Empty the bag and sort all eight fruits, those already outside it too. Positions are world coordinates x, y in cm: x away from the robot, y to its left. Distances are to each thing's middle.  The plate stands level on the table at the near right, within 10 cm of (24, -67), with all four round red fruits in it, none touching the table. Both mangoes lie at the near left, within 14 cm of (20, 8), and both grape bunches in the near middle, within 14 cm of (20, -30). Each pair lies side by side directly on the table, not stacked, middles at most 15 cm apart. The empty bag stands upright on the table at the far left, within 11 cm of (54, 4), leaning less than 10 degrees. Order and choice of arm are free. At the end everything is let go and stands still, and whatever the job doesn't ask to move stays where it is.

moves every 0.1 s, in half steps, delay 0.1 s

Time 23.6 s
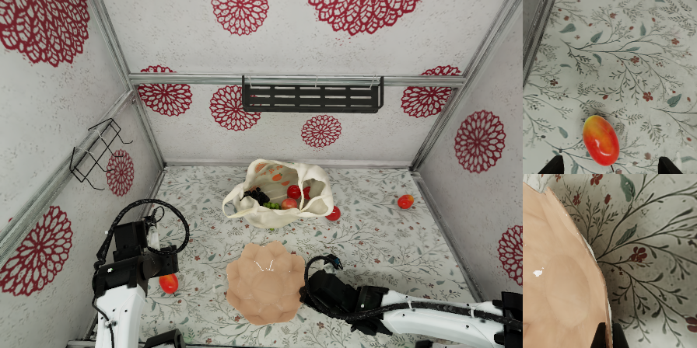C545 R527690320460579547580555476003 L434663334495584554599498513069

R593438503499508502497 L638446490492484491508
R623456501499508502497 L631450489490476493500
R645484495497510500497 L622462498486470495506
R653506484492510497497 L619464505490468497500
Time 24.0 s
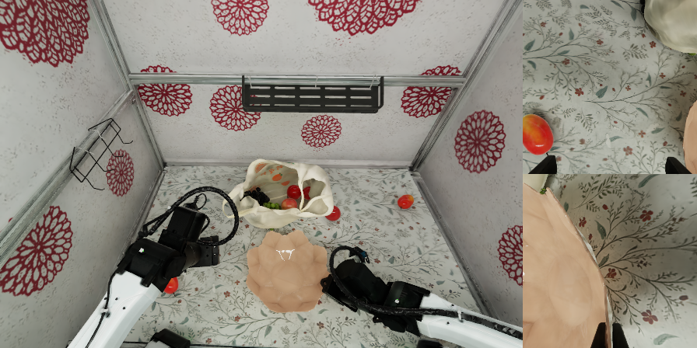C545 R548682323465577553576556467003 L464652334505586551600492503078

R649508480490510497497 L621462519494472498506
R641500479490510500497 L623464526497476498500
R637496476492512501497 L621472542498482499505
R632496472492514504497 L623480556498486499500
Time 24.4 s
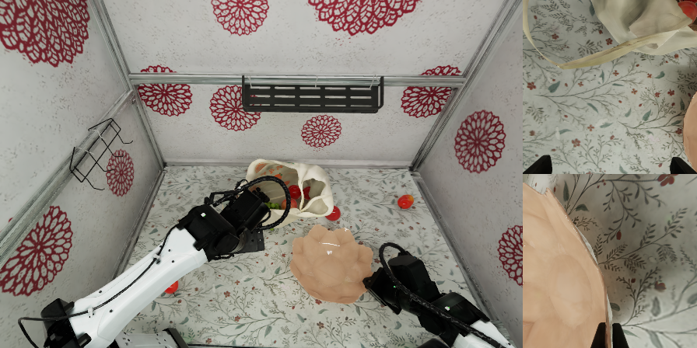C545 R583683323483580557565553445003 L493646341507588547599488508085

R624492469498520506497 L611506582499492502500
R619484470505524506497 L599524601499496504500
R608474477516530502497 L568550619499500504500
R605468487521534499497 L547566636499504504500
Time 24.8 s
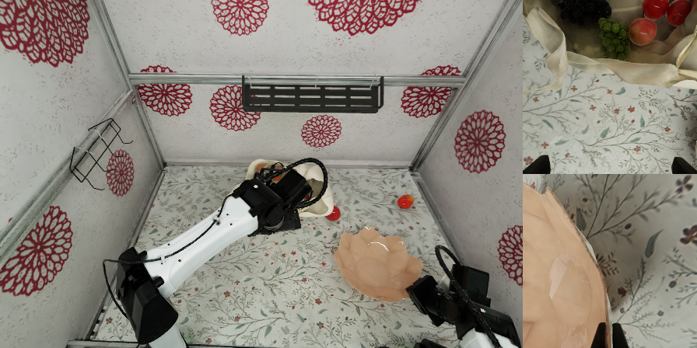C545 R607685315499583555545550426003 L510649355507589546599487510086

R562490504522516497497 L526580641496506505500
R527514518520500497497 L526586641495510504500
R501522528520486497497 L522580613490510503500
R495518529518486499497 L514572584486508502500
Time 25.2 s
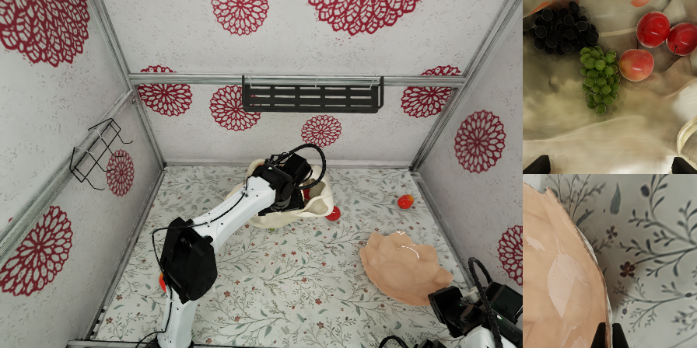C545 R615689313507581558536552423003 L513663379506590543599488510086

R497504523514488498497 L507544540489506502500
R498500516510492497497 L501522508493506502500
R497496510507494498497 L497510490495504504500
R497494510504494498497 L498506489496504505500
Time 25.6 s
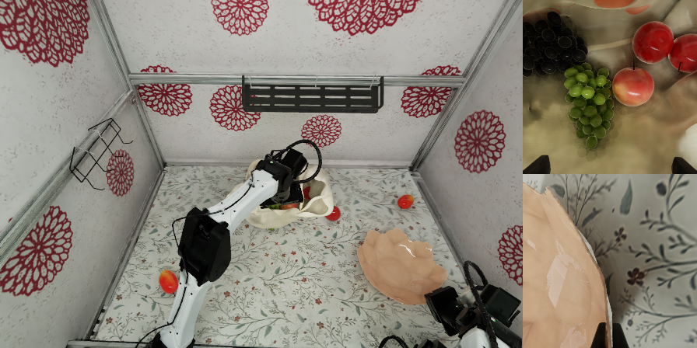C545 R615690315506579562538555426003 L515668386509591540599487508086

R497494508504494498497 L496506489498502506500
R497494508504494498497 L496506489498502506500
R500494507504496498497 L494506491498500506500
R498494506 L494506491498500506500
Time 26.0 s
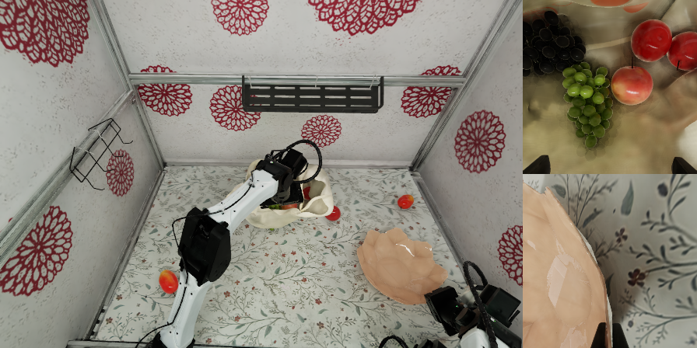C545 R615690315506578562539555426003 L515668386509591539599487507086

R498494506 L493504492
R498494506 L494504495
R498496506 L495502496
R499496504
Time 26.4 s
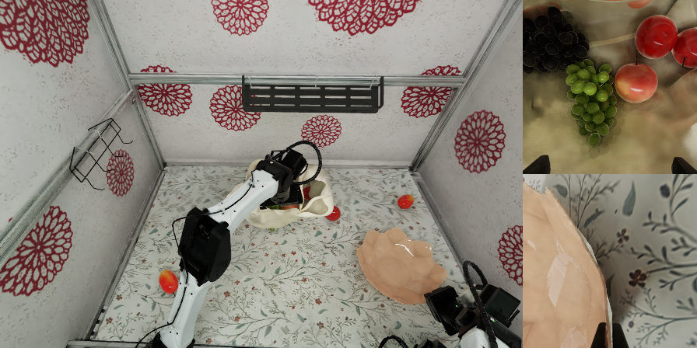C545 R615690315506578562540555427003 L514669385507592538599489508086

R499496504
R499496504
R499496504
R499496504
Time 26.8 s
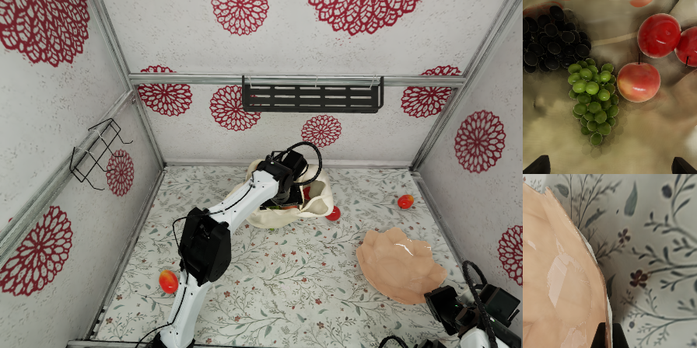C545 R615690316506578562540555427003 L514669385506592539599490508086

R500496503
hold
hold
hold
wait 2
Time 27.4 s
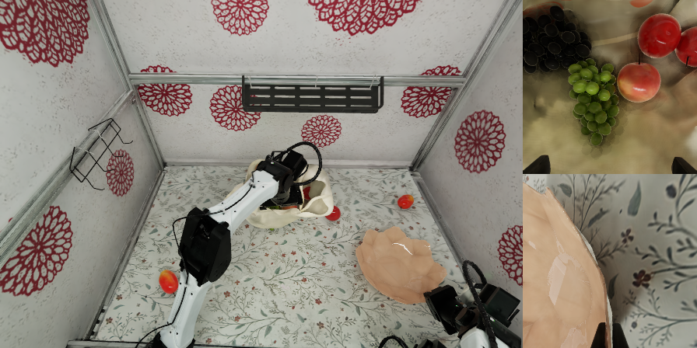C545 R615690316505578563540556428003 L514669385506592538599490508086

R500498500500500500540 L493520502490498497500
R500498500500500500540 L488544503478498496500
R501500498500500500528 L474574511462494494500
R501500496 L462602524451492495500
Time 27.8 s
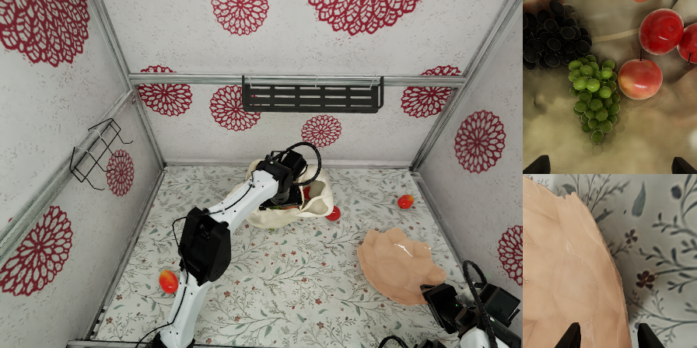C545 R615689317504577564541557429043 L512672386507594532599489510086

R502500494 L469618521458494496500
R502498491 L484618505468498499500
R501488486 L503598490480502497500
R496478482 L518582496488504496500
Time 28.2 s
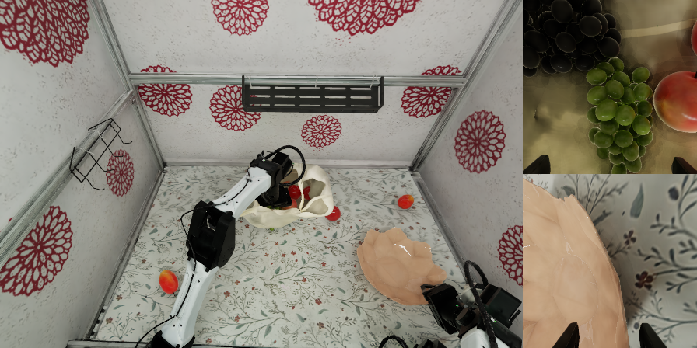C545 R615689316505577564540557428044 L506685389505598519598492516086

R495450466 L520576503494504495500
R490430450 L519574505495502496500
R480418460489478494500 L516570502494502498500
R461420475482458491500 L515564504494502498500
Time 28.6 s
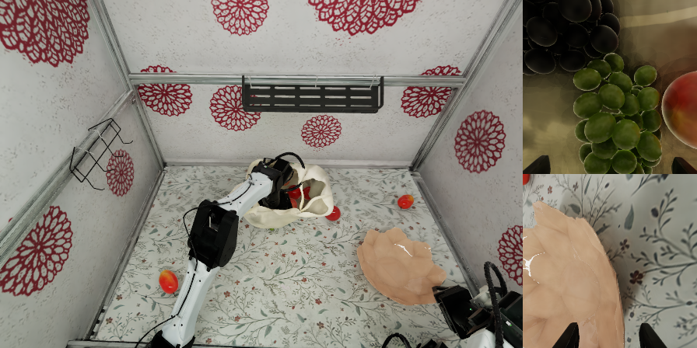C545 R619678310512576564539556427044 L508692389507598519598490515086

R448454518475436483500 L510552503494502498500
R453488545471430478500 L507544498492502497500
R459508564473428467500 L505538496491502498500
R477500573478436456500 L505536494491502498500
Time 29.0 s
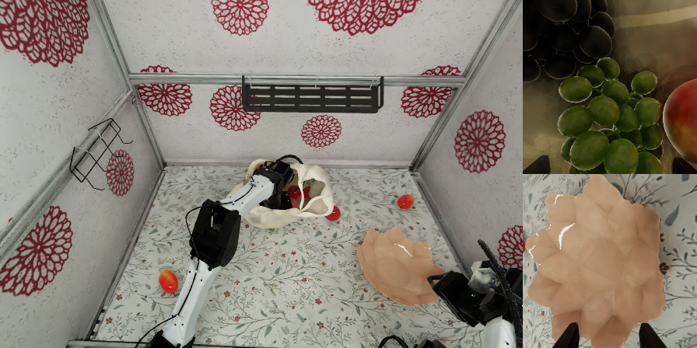C545 R608671317493582557570544444044 L509694390507598520598490515086

R479476584492440444500 L505534494493502500500
R471462591500440440500 L506534495493502500500
R458450591508442440500 L504530495493500500500
R451444588512444441500 L501522496
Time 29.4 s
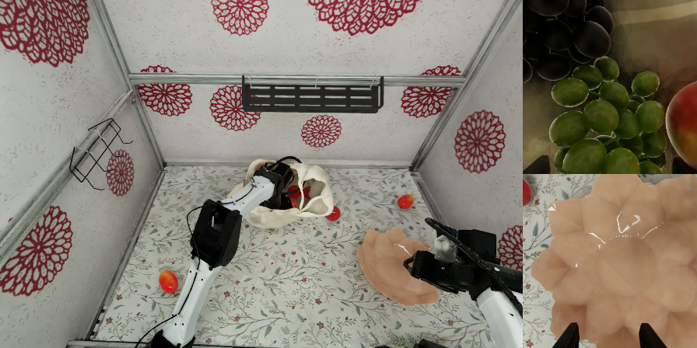C545 R597667332491585551596521481044 L509699389507598517598490515086

R456446574514456448500 L501506498
R466454562516466457500 L502494501
R492472537510484470500 L502494501
R509486522506494479500 L502494501
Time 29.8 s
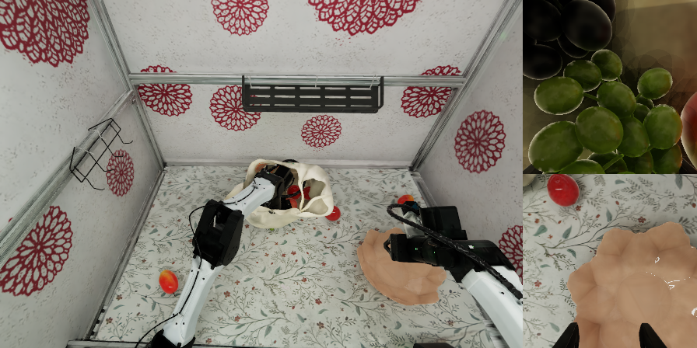C545 R589661340494583555600506502044 L509699389508598516598490515086

R516494509504500485500 L502494501
R514496508501502488500 L500494503
R512496507502502491500 L500494503
R512496507502502491500 L500494503
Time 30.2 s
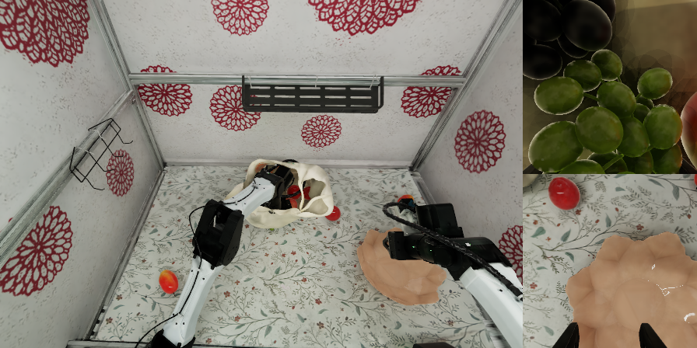C545 R590661341496583556600503502044 L509699389508598516598490515086

R508496506502502494500 L502494501
R505496504 L502494501
R502496504 L500494503
L499494502
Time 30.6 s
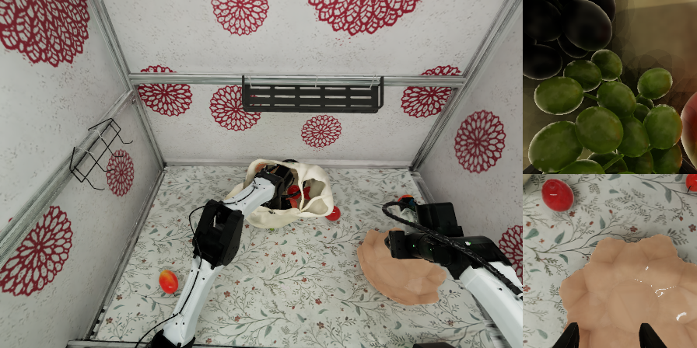C545 R591660341499583556600500501044 L509699389508598516598490515086

L500494503
L502494501
L502494501
L499496502
L499496502
L499496502
hold
L500496500
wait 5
L500496500500500500460
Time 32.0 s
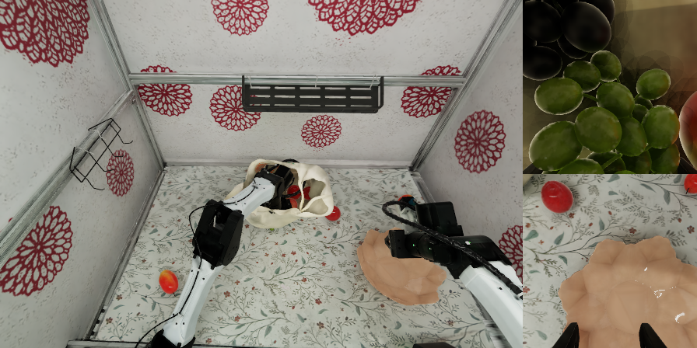C545 R591660342499582557600500501044 L510699389508598516598490515086

L500496500500500500460
L500496500500500500460
L500496500500500500460
L500496500500500500460
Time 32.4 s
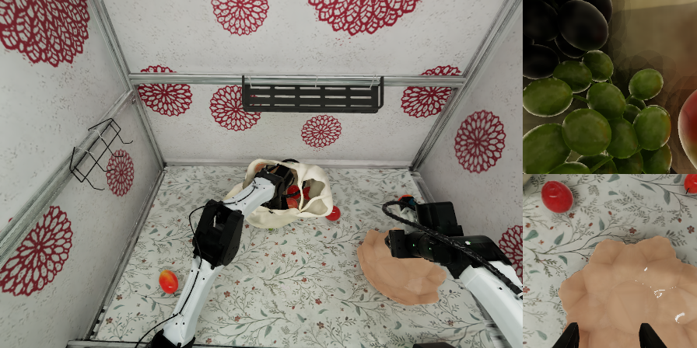C545 R591660342499582557600500501044 L510699389508598516598490515060

L500496500500500500460
hold
hold
hold
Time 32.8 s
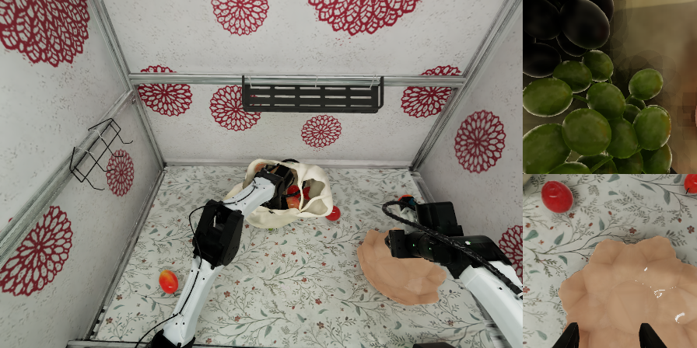C545 R591660342499582557600500501044 L510699389508598516598490515060

hold
hold
L500484503
L500468503
L503430500503502500490
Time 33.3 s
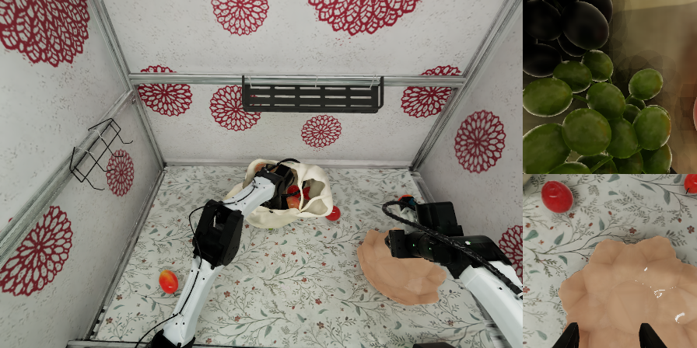C545 R591660342499582557600500501044 L510697390508598517598489515060

L502404494
L511372478513514500490
L523352467523524500490
L541362433523540500490
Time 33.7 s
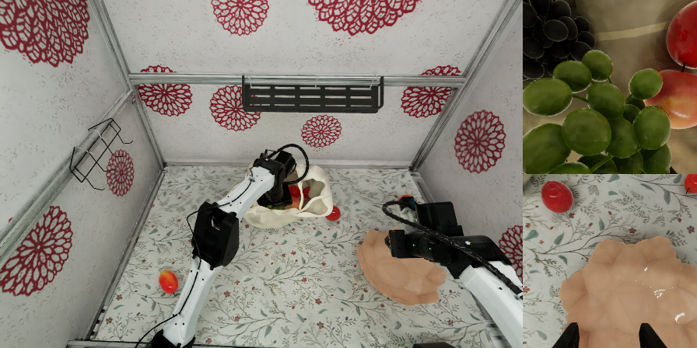C545 R591660342499582557600500501044 L513673389513596526598484508060

L557378415523554500490
L554442383513560502490
L547498362504562505490
R489514522489504502515 L537550352496556505490
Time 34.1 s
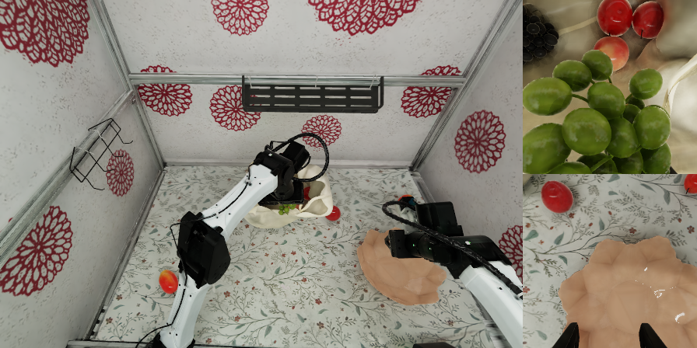C545 R591660342499582557600500501044 L520659371519594529597485482060

R476526545478510506515 L539566359496550499490
R466544587463522512522 L537572362494546498490
R468558614455536516515 L538572368494544498490
R476562630451548521523 L538574368490546503490
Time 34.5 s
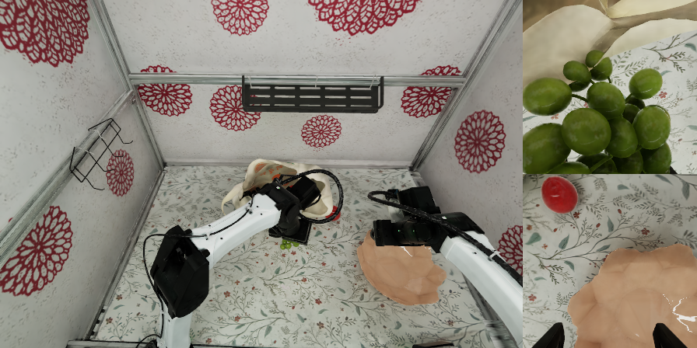C545 R585666355498591542600504496073 L523670345521596518591487460060

R479562633452554524515 L535582365488546509490
R478562624451554528508 L527598385489540512490
R474564616451554531500 L520614402489532512490
R472558579455546529500 L512610444492520507490
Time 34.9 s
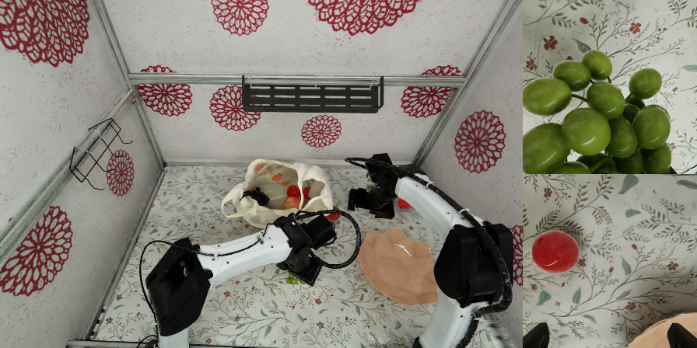C545 R580676384494597524595513472088 L527682323518598508580490441060

R470550545459538524500 L510604480496510502490
R480530497465526516500 L510592500
R489516474473516509500 L509582502
R501510463479510504500 L506560502
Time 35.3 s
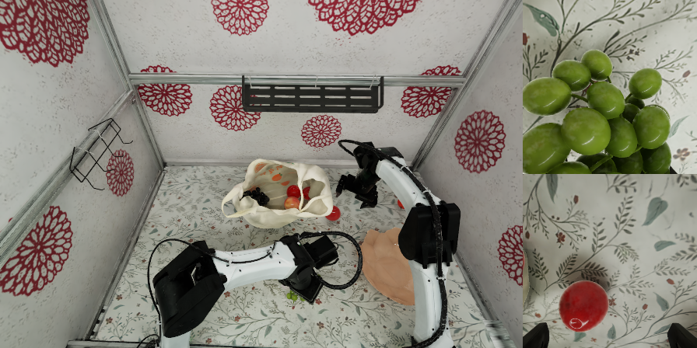C545 R576681393487598514589518457088 L528693321518598507579490439060

R504510468483506502500 L503544500
R505510476486506502500 L498538496
R506508479489504502500 L492538494496504505490
R502508484492504501500 L490538493495504506490
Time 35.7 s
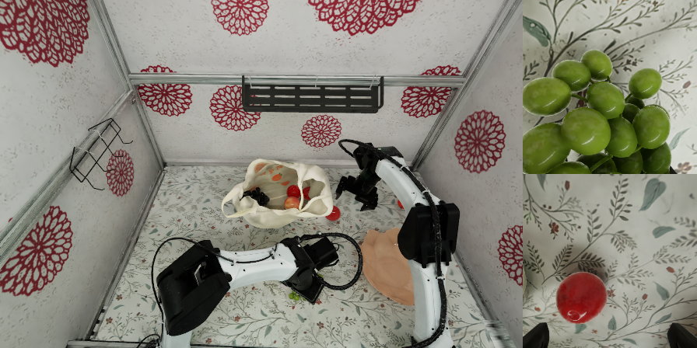C545 R576681391486599510588517455088 L530694322520598508579489439060

R503508490494502501500 L489538492495504506490
R504506495 L490532493495504506490
R504506495 L494520495496502505490
R504506498 L500508497
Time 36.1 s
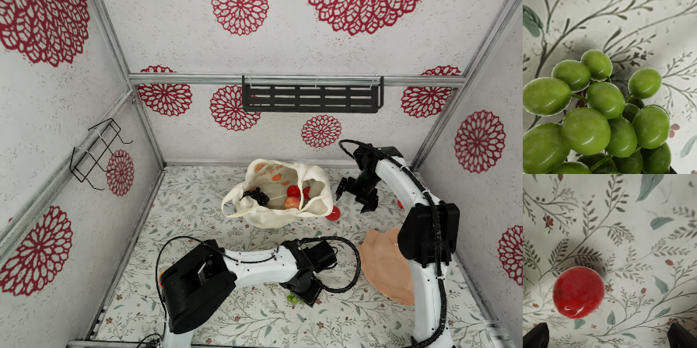C545 R576681390486599509588516454088 L528698321517598506578490438060

R503506500
R503506500
R501506498
R500504500
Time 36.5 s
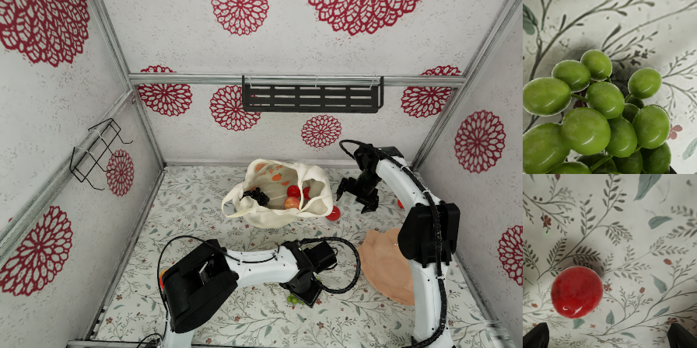C545 R576682390486599508587516454088 L528698321517598506578490438060

hold
hold
hold
R472506507501498498500 L502498501500500500534
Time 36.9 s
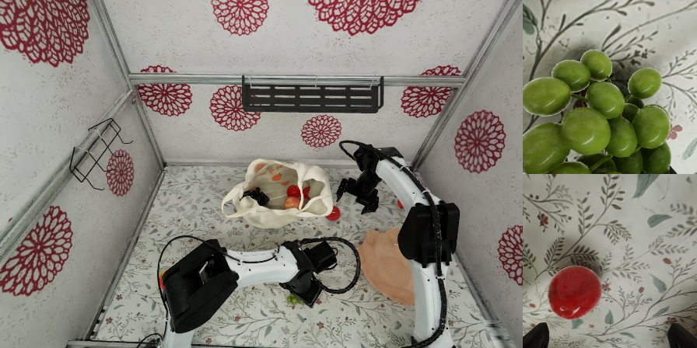C545 R576682389486599507587516454088 L528698321517598506578490438062

R444512510 L502498501500500500534
R432536513500496497500 L502496501501500498529
R421552515501492498500 L502496501
R443558515 L502494501
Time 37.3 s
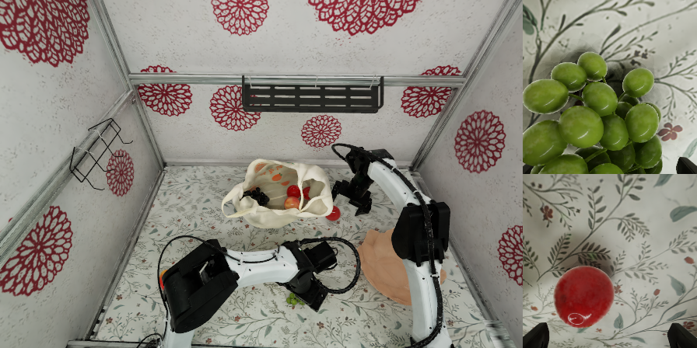C545 R568688390486599504589514456088 L528698321517598506578490438093

R471558515 L500492500
R488548513 L499482502
R492540514 L497472500
R493522515506502499500 L493444500
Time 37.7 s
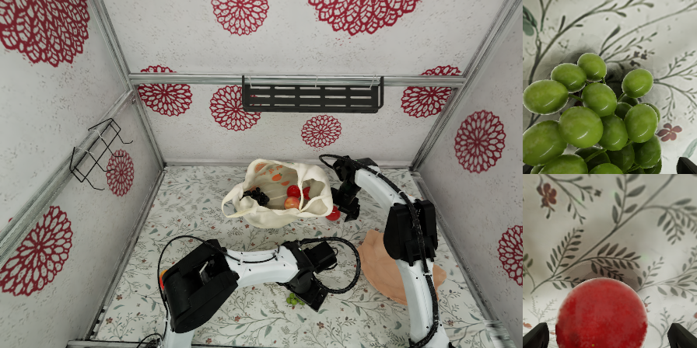C545 R564697390486599504589514457088 L528698321517598505578490438093

R493510512 L490414500
R496504509 L465384486517504488500
R496500505 L439368471533510480500
R496500505 L412372458547512475500
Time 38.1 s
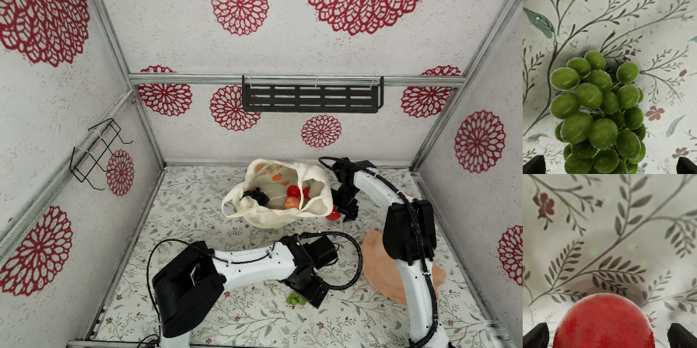C545 R564698391485599505589515456088 L523682318525596513576489436093

R496500502 L407386457558512474500
L424414475554508478500
L442434491549504482500
L470460510533498490500
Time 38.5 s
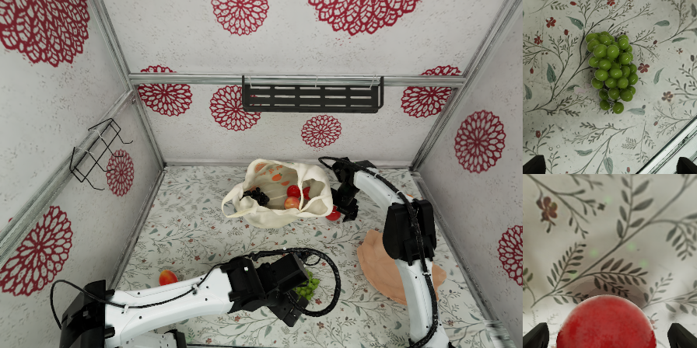C545 R563698392485599506588516456088 L512669310538588530570494428093

L483482515521496496500
L492494517513496500500
L496498512510498500500
L496498509508498499500
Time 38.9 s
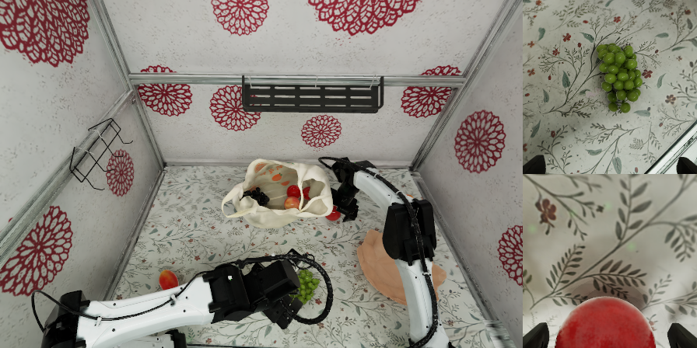C545 R564698392486599506589515456088 L510667311538585536570498429093

L496498509508498499500
L497496508506498499500
L498492506
L500492503
